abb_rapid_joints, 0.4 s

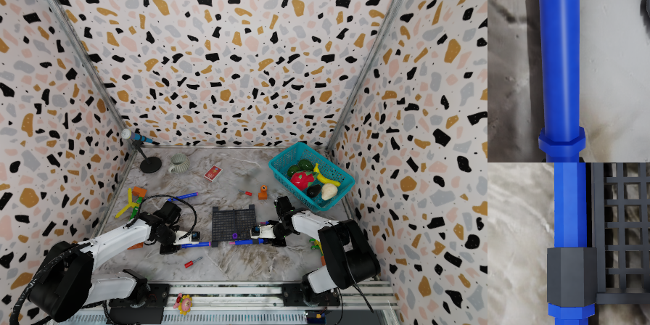R joints 18 87 35 -31 -29 -74, 195 -156 14, -4 49 -87, 100 7 -1, 16. L joints -24 76 34 -43 10 60, 169 197 25, 2 -20 -98, -100 -8 0, 15. Camera -114 -55 889, 64 -1 -76, 0 -100 1
T_ROB_R: MoveAbsJ [18.1,87.0,34.9,-30.7,-28.7,-73.9], vmax, fine, tool0;
T_ROB_R: g_MoveTo 15.7;
T_ROB_L: MoveAbsJ [-24.2,75.6,33.8,-43.1,9.9,60.4], vmax, fine, tool0;
T_ROB_L: g_MoveTo 15.5;

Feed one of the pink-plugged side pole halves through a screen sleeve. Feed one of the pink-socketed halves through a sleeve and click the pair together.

T_ROB_R: g_MoveTo 0.0;
T_ROB_L: MoveAbsJ [-24.1,75.6,33.1,-43.3,10.8,60.4], vmax, fine, tool0;
T_ROB_L: g_MoveTo 0.0;
